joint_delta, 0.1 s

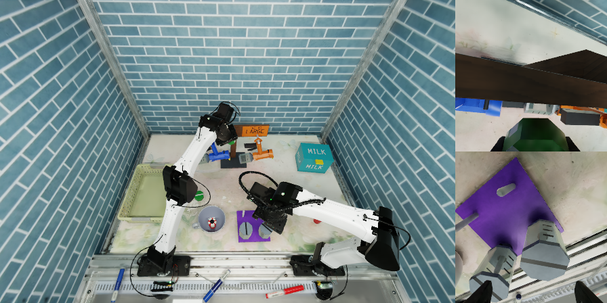R joints 58 81 66 -72 0 92, 128 -97 139, 3 4 -100, -54 -84 -5, 72. L joints -27 134 147 -68 2 -44, 501 42 225, 48 -29 -83, 17 -89 41, 46. Camera -128 61 883, 64 -1 -77, 0 -100 1

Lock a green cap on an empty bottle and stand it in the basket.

R505502498482500504501 L536431469561534448454
